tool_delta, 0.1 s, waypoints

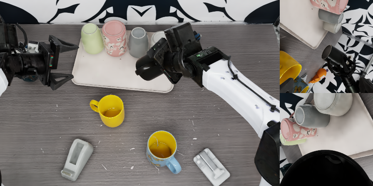R 64 689 456, -35 77 53, 66 61 -45, 81. L -194 640 419, 74 53 41, 28 -81 52, 94. Camera 860, 0 89 45, 100 0 0

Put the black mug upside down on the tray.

R481448474512504508484 L488514505496489491500
